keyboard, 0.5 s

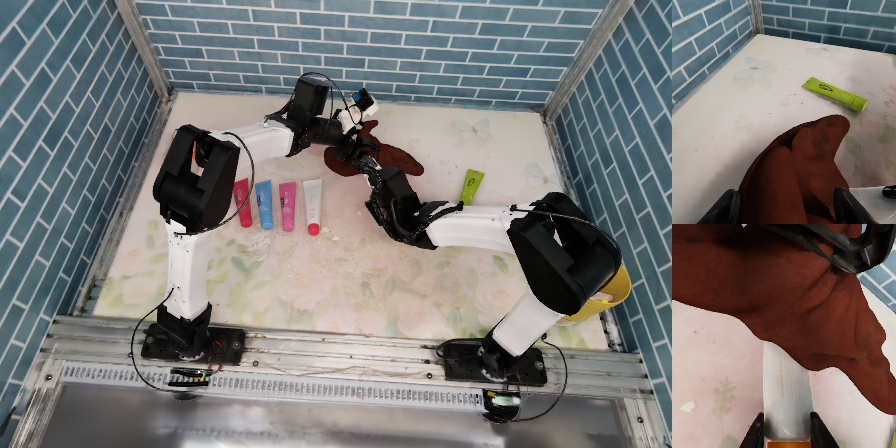R 130 739 532, -3 58 81, 83 -44 35, 27. L 92 674 629, 87 42 25, 27 0 -96, 56. Camera 830, 2 86 51, 100 -2 0

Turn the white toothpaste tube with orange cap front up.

R> a2 f2 s1 k3 j6 x17 L> a27 r35 w71 x25
